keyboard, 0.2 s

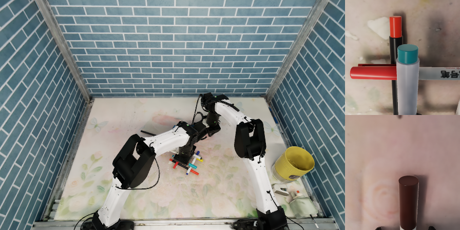R 208 867 589, 0 100 0, -23 0 97, 39. L 63 833 400, 2 100 1, 49 -2 87, 12. Camera 880, 1 77 63, 100 -1 0

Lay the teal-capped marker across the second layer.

L> r1 x12
